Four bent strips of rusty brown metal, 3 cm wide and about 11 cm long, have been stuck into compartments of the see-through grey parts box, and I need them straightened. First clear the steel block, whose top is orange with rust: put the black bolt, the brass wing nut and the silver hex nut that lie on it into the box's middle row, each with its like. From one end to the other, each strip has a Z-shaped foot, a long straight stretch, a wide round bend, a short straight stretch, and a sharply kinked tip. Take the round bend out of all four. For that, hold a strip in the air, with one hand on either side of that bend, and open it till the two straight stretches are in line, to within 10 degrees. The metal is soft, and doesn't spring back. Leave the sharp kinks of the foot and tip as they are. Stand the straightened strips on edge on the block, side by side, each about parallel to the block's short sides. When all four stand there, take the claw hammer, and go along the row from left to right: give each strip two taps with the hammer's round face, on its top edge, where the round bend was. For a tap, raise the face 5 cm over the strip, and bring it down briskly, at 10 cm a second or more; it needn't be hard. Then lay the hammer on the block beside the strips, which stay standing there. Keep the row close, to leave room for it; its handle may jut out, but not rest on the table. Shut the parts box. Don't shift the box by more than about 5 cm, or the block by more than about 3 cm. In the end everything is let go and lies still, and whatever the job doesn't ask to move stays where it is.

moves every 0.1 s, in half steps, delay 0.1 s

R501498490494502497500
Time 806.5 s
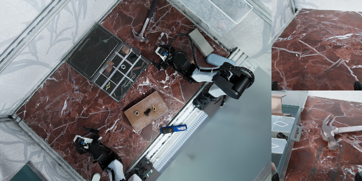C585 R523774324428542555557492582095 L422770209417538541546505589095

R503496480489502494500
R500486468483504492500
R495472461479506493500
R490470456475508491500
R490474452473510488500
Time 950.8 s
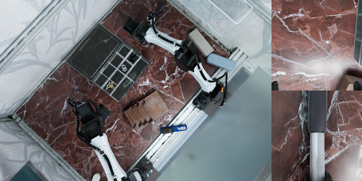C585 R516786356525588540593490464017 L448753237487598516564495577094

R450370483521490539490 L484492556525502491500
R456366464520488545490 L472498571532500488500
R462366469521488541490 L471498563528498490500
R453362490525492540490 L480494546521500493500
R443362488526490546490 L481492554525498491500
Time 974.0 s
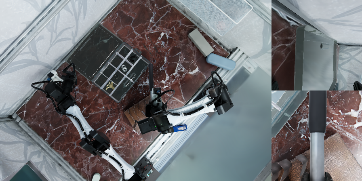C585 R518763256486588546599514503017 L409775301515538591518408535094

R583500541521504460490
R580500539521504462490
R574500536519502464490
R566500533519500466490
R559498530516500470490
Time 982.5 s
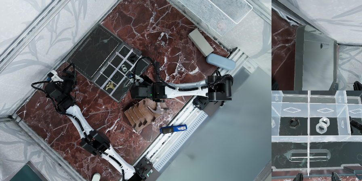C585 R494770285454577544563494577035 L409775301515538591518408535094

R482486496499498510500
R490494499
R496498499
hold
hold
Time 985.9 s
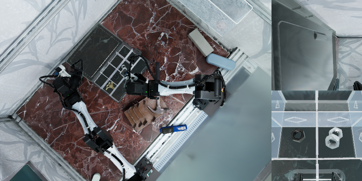C585 R486779288449575542562499578035 L420776307522536591521408532094

L506502499
hold
hold
hold
hold
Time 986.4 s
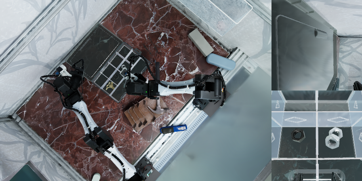C585 R486779288449575542562499578035 L421776307522538590520408534094

R500500500500500500466
R500500500500500500466
R500500500500500500486 L500498500505504507500
L500494500509506511500
L502488500512510518500
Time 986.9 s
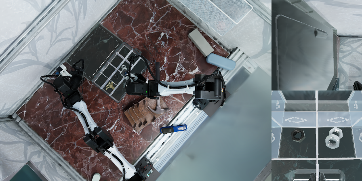C585 R486779288449575542562499578002 L421776307522538590521408533094

L502482502513512520500
L502474502517514524500
L502468502521516527500
L502460502524518529500
L502452502526520534500
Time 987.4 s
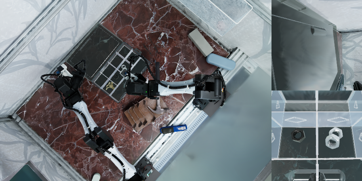C585 R486779288449575542562499578002 L423777307524537590532410529094

L502442502529522536500
L502434502533524539500
L504424503535526541500
L506414503539526543500
L508406501541528544500
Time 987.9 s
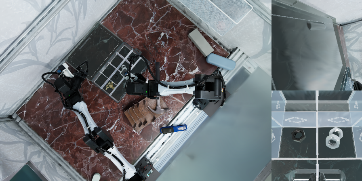C585 R486779288449575542563499578002 L424777306528536589547414520094

L508398499542530546500
L510388497546532547500
L513380496548532549500
L515374492550532549500
L519370492550534549500
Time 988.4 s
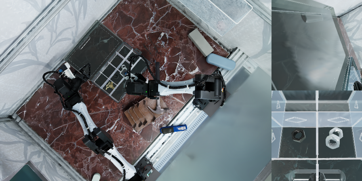C585 R486779288449575542563499578002 L426775304532534588562422507094

L523370491550534549500
L528372488548534551500
L532374484546534550500
L537376481546536550500
L542382475544536548500
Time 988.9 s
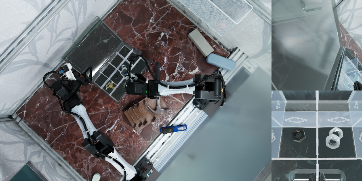C585 R486779288449575542563499578002 L428767300537531588577437490094

L544388472542536548500
L546394470542536548500
L549402468540536546500
L549410466540534546500
L549416464539534543500
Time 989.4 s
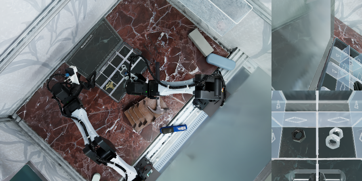C585 R486779288449575542563500578002 L435759294542531585587458473094

L549424464539534543500
L549430464537534541500
L556438461531534538500
L562440456528534534500
R504502501500500498525 L565446452524532531500
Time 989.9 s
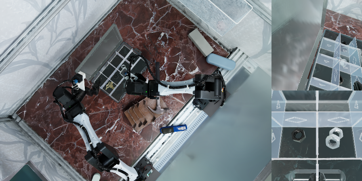C585 R486779288448575542562499578002 L441756288545534583589479460094

R504502501500500498525 L567454452523530527500
R510492497498504500517 L571458455519530523500
R519484490496506499500 L568472459517528520500
R535462478494510501500 L552464475514524514500
R547438468494512503500 L536452491511518506500
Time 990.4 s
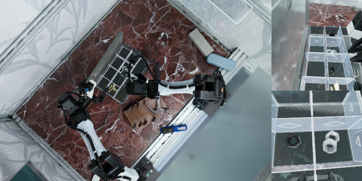C585 R487779289451576543561494579026 L451752278549539578585498447095

R541434467493512507500 L524450501510514499500
R551440462491522507511 L521436507510512499500
R566458458488532502511 L519424511514510500500
R564472462488532500506 L517422512516510502500
R568472457488542502500 L531446496517512506500
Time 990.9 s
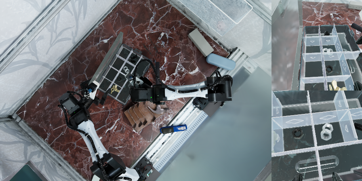C585 R495770282454576546565494576036 L453750277551541575583500444095

R572470457487552506500 L543470480517514512500
R559472464487548506500 L543480478517514510500
R561474464487550508500 L548500474512514514500
R565478468489554507500 L546516474512514516500
R563480470489550505500 L542520473508514515500
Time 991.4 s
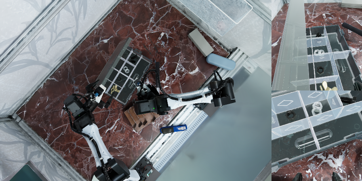C585 R504768274464579550578495563036 L460748272553542574580504440095

R572486461490554503500 L538528471498514512500
R582496459490560499500 L534534470489514509500
R571502469494552497500 L528528473487512504500
R577506466495552493500 L528536471483510504500
R584504463495556493500 L526540471481510504500
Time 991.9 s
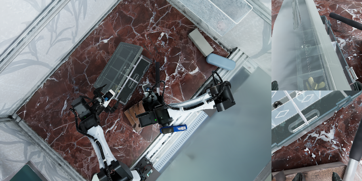C585 R514765264477581553592500540036 L469754266556549567573508432095

R575500466497550494500 L519536476484508502500
R572500457495548493500 L517542478482508502500
R572500457493550489500 L515550478480508501500
R559500469495540489500 L512544483484506500500
R555500479495536489500 L510552485480506497500
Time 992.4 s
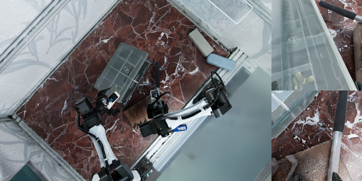C585 R521765255489583555598501518036 L472760262558557559569505428095

R554500491498532488500 L508558487480508497500
R547498494499528490500 L507556491480506495500
R539500495501520490500 L503552494482504498500
R537502497501516490500 L496542499486504500500
R533502498503514490500 L494536503488504500500
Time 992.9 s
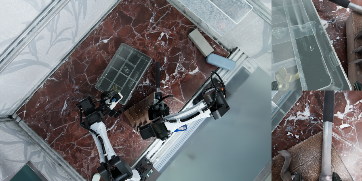C585 R525764253496585553600500508036 L475767259560562550566498425095

R529500498503512492500 L493534505490502499500
R520500501505510495500 L493534505490502499500
R512498502504506497500 L493532505492502499500
R506498501504506499500 L493528507492502499500
L493528507492502499500
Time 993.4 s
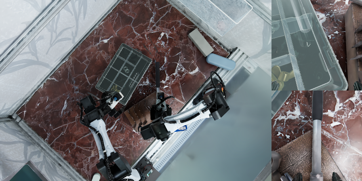C585 R528765253502585553600496503036 L475771258560566545564494423095

L493528509494500499500
L493524509
L493524509
L493524509
L493524509
L493524509
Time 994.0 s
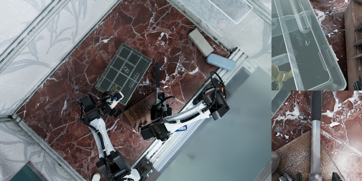C585 R529765253502584553600495503036 L475771258561566544563494423095

L493524507
L496524503
L496524501
L496524501
L496524501
L496524501
L496524501
L496524501
L496524501
L496524501
L496524499
R499510508498500500500 L495504495494498499500
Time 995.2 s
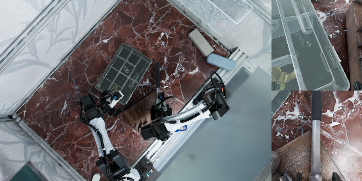C585 R528765253502585553600495503036 L475771259561566544563494422094

R498520514496500499500 L491484491492496499500
R497532522494500499500 L482458481492494497500
R499538526492498499500 L471432472494490497500
R496538528490496501500 L468412469498488498500
R495530522490496501500 L451406459502484498500
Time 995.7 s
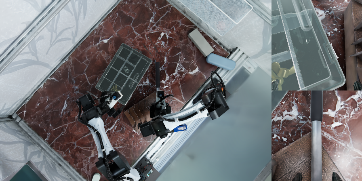C585 R528770255503585553600496502036 L473770257561568541564489424094

R494520515492494503500 L442402454508480501500
R494514511492496503500 L438406449510478501500
R499508510494496501500 L453422461510482501500
R500506512494496501500 L462434465508486499500
R500506512494496501500 L470442468508488499500
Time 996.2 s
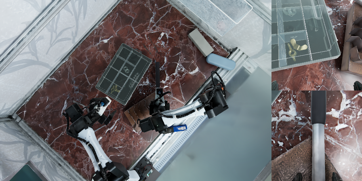C585 R528775258502586551600496502036 L462760250555568548573489433094

R504506513 L468442469508488501500
R502502512 L467438473510488503500
R501500510 L473438478512490504500
R501498510 L480440483512494504500
R503496508 L487446488512496504500
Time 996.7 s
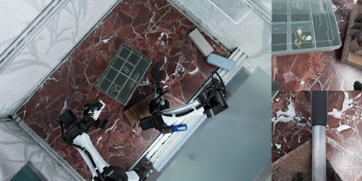C585 R528778259502586551600496503036 L456757244551569552578487439094

R503496508 L489446490512496504500
R503496508 L489446490512496504500
R505496509 L485444490514496504500
R505496509 L483444490513494506500
R505496507498498498500 L485444490513494506500
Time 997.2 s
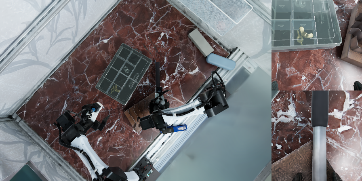C585 R528778260501586550600497503036 L453756243550569553580487441094

L491448493514496504500
L497450496512498504500
L499454496512498504500
L498454498512500504500
L498454498512500504500
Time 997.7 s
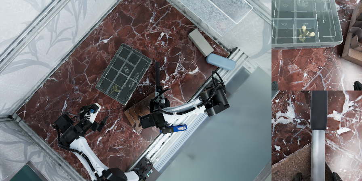C585 R528778260501587550600496504036 L452755242549569554581488442094

L498454498512500504500
L500458500512498504500
L502470500510500501500
L504484503506500497500
L501498504
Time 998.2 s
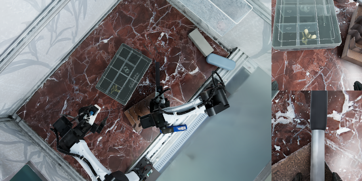C585 R528778260501587549600496504036 L452750241546568556581493442094

L501502504
L499504504
L500508502
L500508502
L500510502
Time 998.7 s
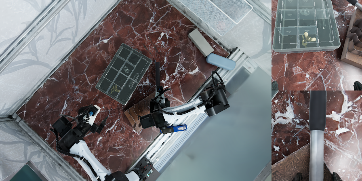C585 R528777261502587550600495504036 L452748241547566558581493442094

L498510500
L498508500
L500504500
hold
hold
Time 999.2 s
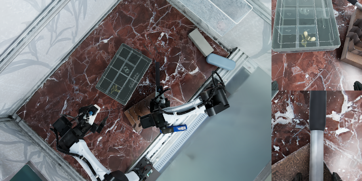C585 R528777261502587550600495504036 L452749241548566557581491442094

hold
R498500500500500500464
R498500500500500500464
R498500500500500500484
R500500502500500500485
R500500502500500500485
R500490502
R502482502
R502458502
R501434504
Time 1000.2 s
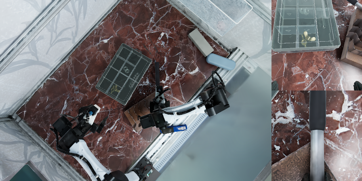C585 R528777260502587549600495504017 L452749241548566557581491442094

R495422505501498508490
R493420509502494514490
R488436511503490527490
R478448511501484536490
R468460512502480547490
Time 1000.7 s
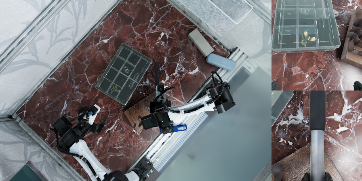C585 R527767259496589546600502504017 L452749241548566557581491442094

R462466513503478553490
R451466508502478559490
R441462502499480564490
R434458497497480568490
R428452494494482572490
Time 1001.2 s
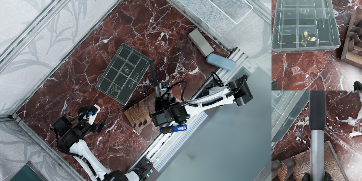C585 R526764261468586539595528515017 L452749241548566557581491442094

R426446492492482574490
R423438490490484577490
R419428485487484579490
R417420485483484580490
R414410478477484584490
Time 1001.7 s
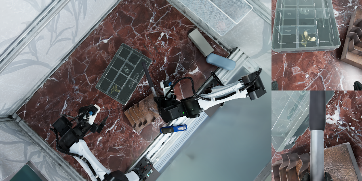C585 R523763260444577530583551523017 L452749241548566557581491442094

R415400472472482585490
R416388467470480587490
R416376463468480589490
R416364461465480592490
R428368466471484581490
